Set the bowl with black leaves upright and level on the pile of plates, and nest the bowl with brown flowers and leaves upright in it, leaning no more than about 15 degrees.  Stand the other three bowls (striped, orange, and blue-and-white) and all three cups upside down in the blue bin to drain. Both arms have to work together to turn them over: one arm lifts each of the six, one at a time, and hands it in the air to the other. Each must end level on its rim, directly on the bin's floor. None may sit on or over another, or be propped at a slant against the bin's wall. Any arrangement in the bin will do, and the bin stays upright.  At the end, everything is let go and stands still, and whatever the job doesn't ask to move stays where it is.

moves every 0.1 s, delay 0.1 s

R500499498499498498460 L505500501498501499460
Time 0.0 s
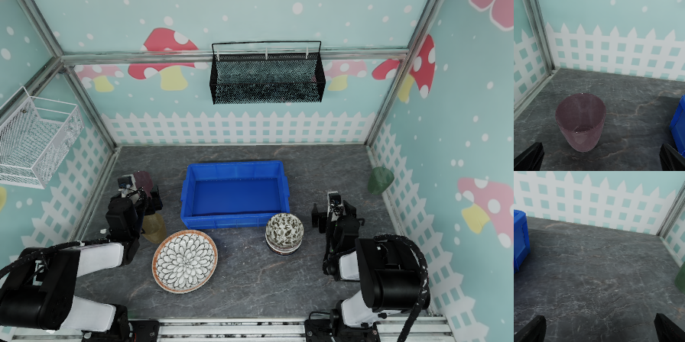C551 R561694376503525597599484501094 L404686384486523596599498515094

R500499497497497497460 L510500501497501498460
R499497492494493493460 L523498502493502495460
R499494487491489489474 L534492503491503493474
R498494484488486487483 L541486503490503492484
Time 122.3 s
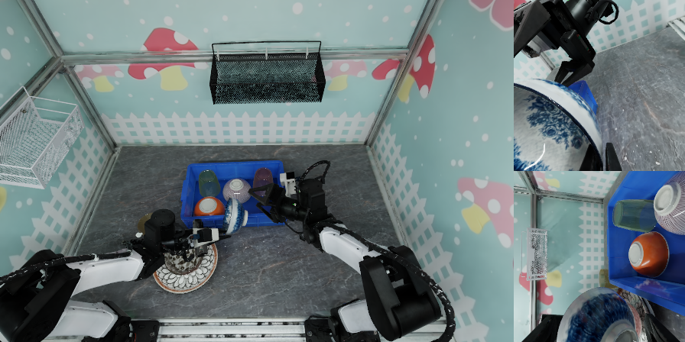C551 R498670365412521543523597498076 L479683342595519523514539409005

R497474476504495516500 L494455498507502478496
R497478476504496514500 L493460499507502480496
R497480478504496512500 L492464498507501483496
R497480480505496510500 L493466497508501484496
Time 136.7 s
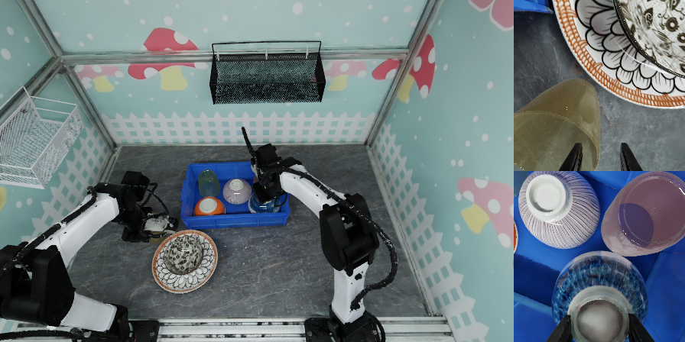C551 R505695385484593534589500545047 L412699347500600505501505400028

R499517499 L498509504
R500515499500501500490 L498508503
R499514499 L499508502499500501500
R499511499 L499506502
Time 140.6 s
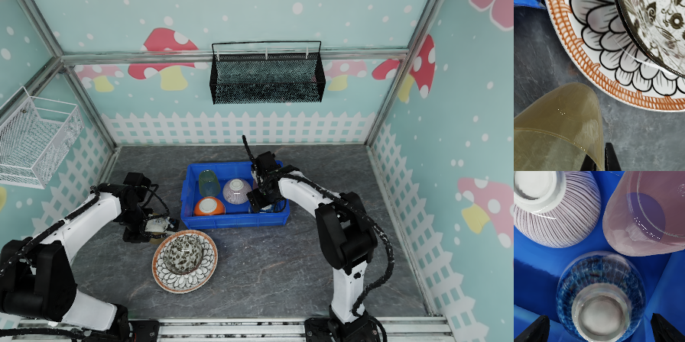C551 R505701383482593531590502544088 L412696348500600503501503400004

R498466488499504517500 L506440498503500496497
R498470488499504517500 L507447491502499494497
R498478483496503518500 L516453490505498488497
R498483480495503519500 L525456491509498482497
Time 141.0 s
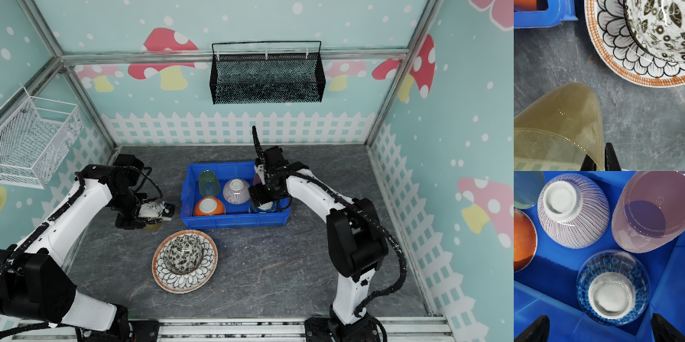C551 R505693381470590532590516540088 L413681349503600506503506400004

R497481480495504521500 L531461493511498477497
R495476482497504523500 L536462496513498475497
R493473485498504524500 L538464500514498473497
R492473486499504525500 L540465502515499472497
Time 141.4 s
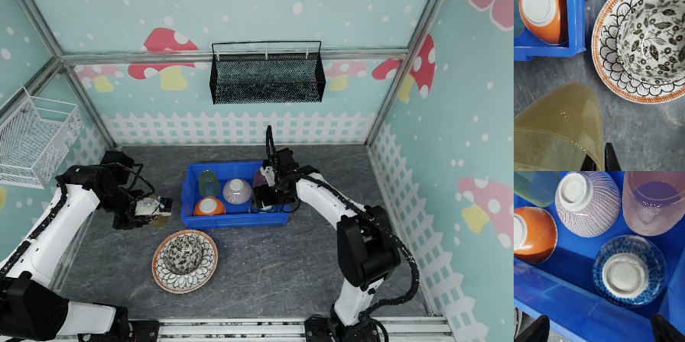C551 R505689376456586528588534532088 L421673346522596515509514401004

R492474486499504525500 L542468504515501471497
R492474485499503525500 L543469505515502471497
R492472486499503525500 L544469506515503470497
R492472486499503525500 L545467506515504469497
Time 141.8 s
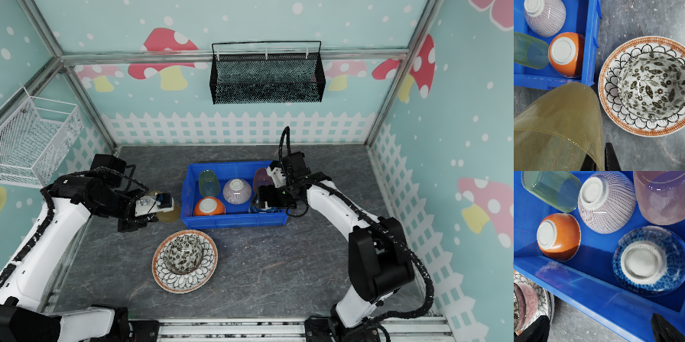C551 R505685372444578527582551526088 L429669345541588523515519403004

R493472486499503525500 L547467506515506468497
R493473486500503525500 L548467507514507468497
R493473486500503525500 L548468507513508468497
R493472486500503525500 L548468507512509468497
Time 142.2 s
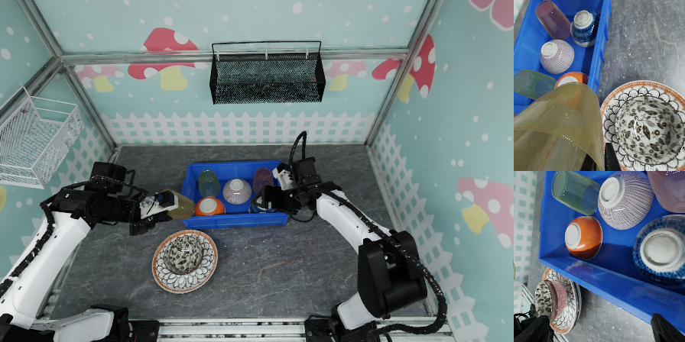C551 R505680367429565528570569517088 L441667345564572528519520404004

R494471487501503525500 L547469506511510467497
R495471487501503525500 L547469505511511467497
R495471487501503525500 L546470504510512467497
R496471487501502525500 L545469504509512467497
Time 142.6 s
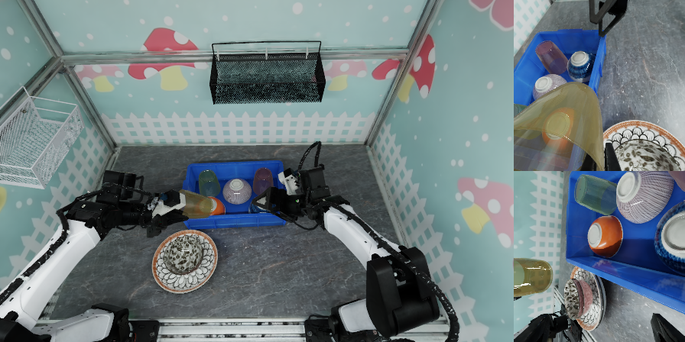C551 R504677363420551531555583508088 L453668346581553524519513403004

R496470487502502525500 L542469503508512468497
R497470487502503525500 L540471503507512470497
R497470486503503525500 L536472502507511472497
R498469486503503524500 L532472502507510474497
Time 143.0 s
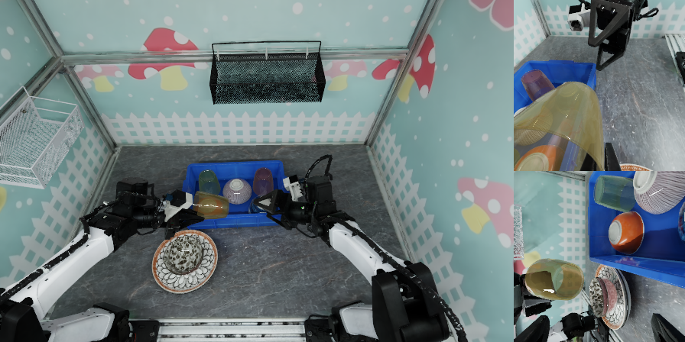C551 R504674359413535534537593500088 L464670346593533517516504401004

R498468487504503524500 L529471501507509476497
R498467487505503523500 L526471500508509478497
R499471490506501518500 L519469498510507482497
R496471491506501516500 L516470497511507484497
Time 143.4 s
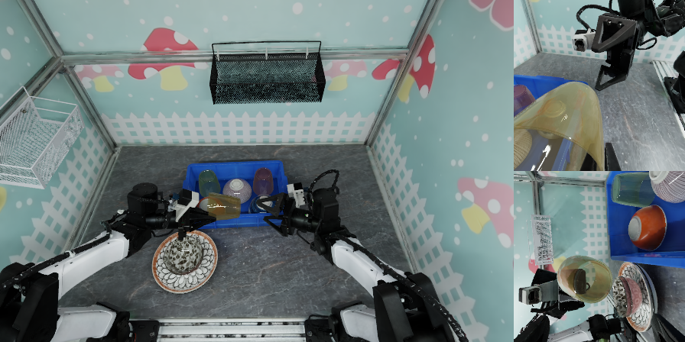C551 R504671356410520538519598494088 L471671347598518512513495401004

R494473492507501514500 L513470496511506485497
R493477490506501513500 L514475495510506486497
R495481492506501511500 L511478494509505488497
R495483495507501509500 L509476494510505490497
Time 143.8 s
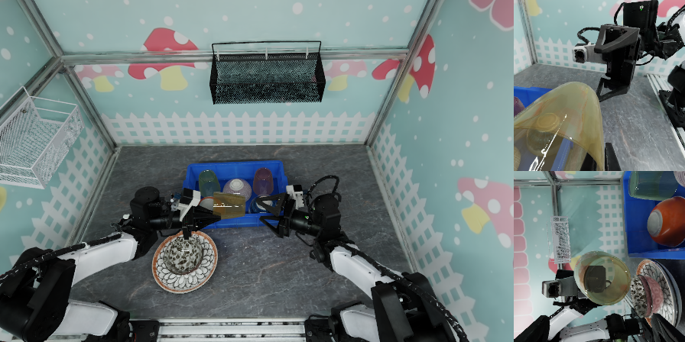C551 R502666354408510538508599493088 L474671347599509509510492401004

R494486497506502507500 L507476494511504491497
R493489497506502506500 L506478494511504492497
R496491497506502505500 L505481494510503493497
R500493497506502503500 L504482495510503494497
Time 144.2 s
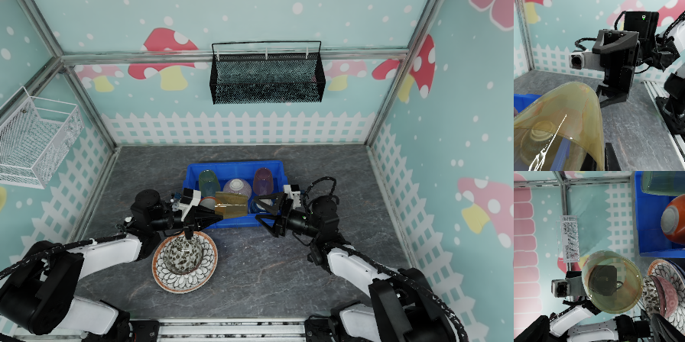C551 R499664354408505538503600494088 L476669347600505508509492401004

R502494497506502502500 L504482495510503495497
R501494496506501502500 L504483495510503496497
R501494496506501502500 L504483495510503496497
R501494496506501502500 L503485496509502497497
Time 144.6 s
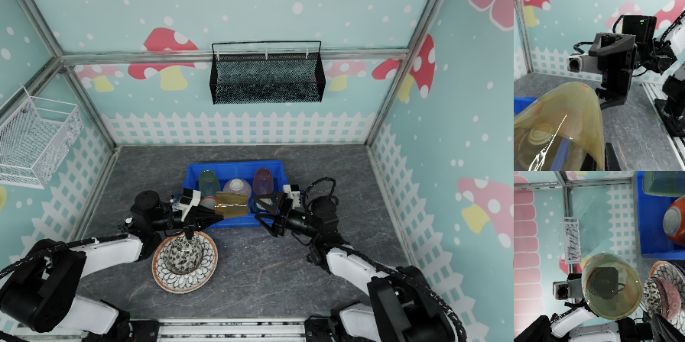C551 R500664354408504539502600494088 L476668346600503507507494400004

R501495496505501501500 L501487498508501497497
R501494497504500501500 L500490500506500498497
R501494498504500501500 L500492500505500498497
R500495499 L500494501503500499497
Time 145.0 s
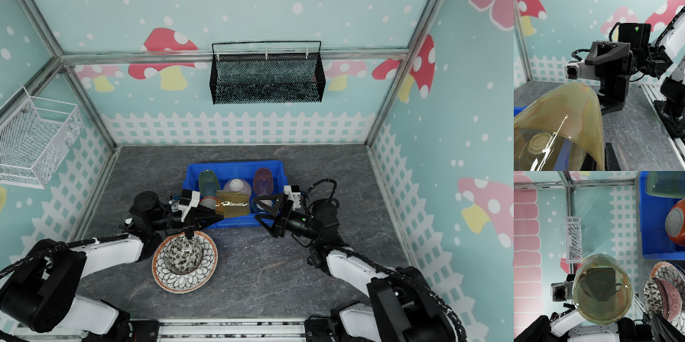C551 R500663354408502540501600497088 L477666345600500506506499400004

L500496501
L500497501
L500498501
L500498501
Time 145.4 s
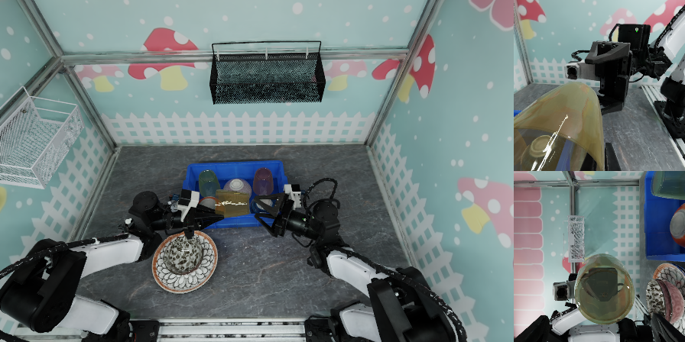C551 R500662354408501540500600499088 L477665345600500506506500400004

L500498501
L500498501
L500498501
hold
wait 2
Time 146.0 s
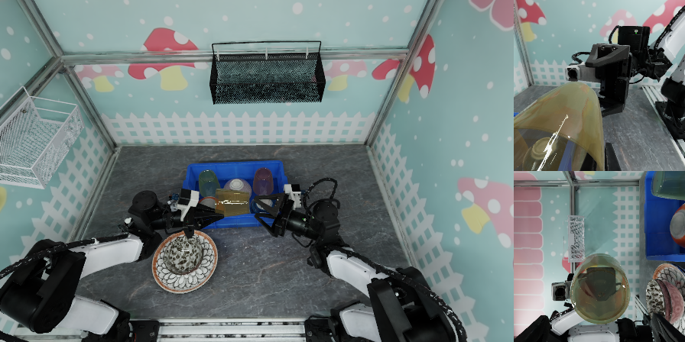C551 R500662354408501540500600499088 L477664346600499506506501400004

hold
hold
hold
hold
R497500502
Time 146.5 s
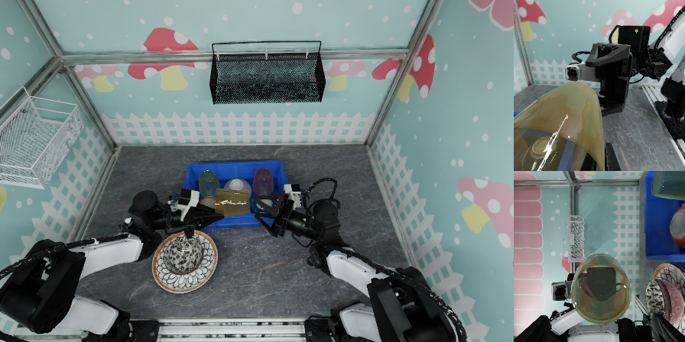C551 R500662354408501540500600499088 L477665346600500506506500400004

R493499505500501500500
R488499508
R486499510500501501500
R487496513
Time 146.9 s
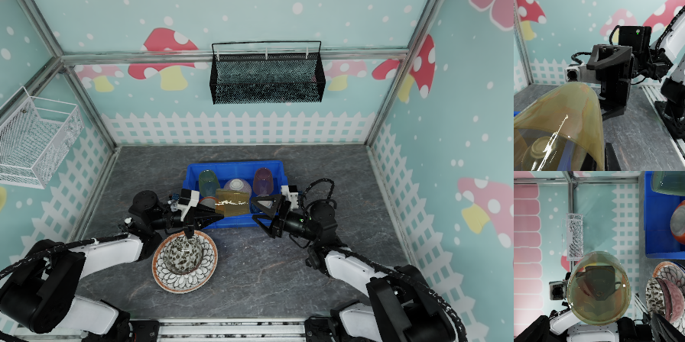C551 R497664353408502539501600498088 L477665346600500506506500400004

R489492512
R490488511503501502500
R493488510503501502500
R493489510502501502500
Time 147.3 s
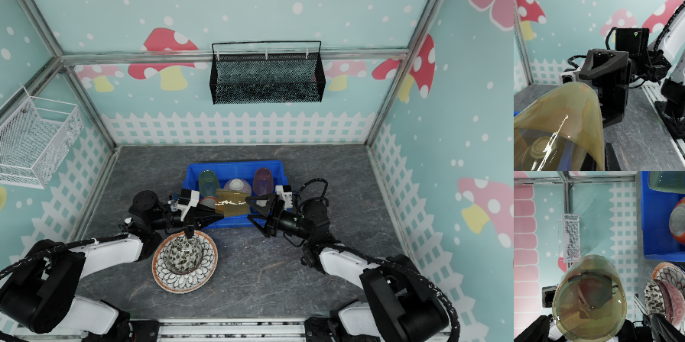C551 R494665355408503539502600497088 L477665346600500506506500400004

R492491509
R490492509
R493492509
R496492509
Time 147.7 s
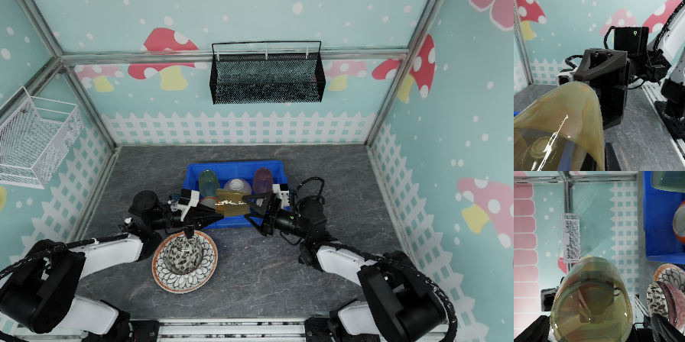C551 R491665355408503538502600496088 L477665346600500506506500400004

R498491508502501502500
R498491507502500502500
R498490507503500502500
R498490506503500502500
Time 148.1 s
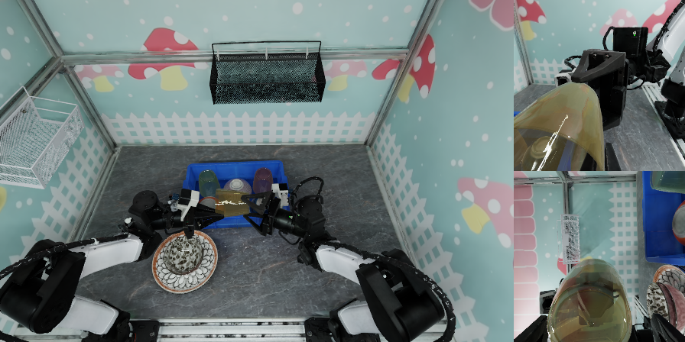C551 R491664356408503539502600497088 L477665346600500506506500400004

R499492505
R500495502
R500498501
hold
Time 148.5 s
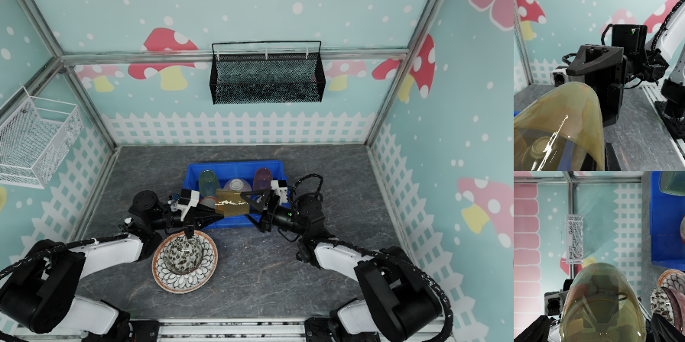C551 R491662357408501539500600499088 L477665346600500506506500400004

hold
R501500500499500500460
R500501500499500500460
R500501500499500500460
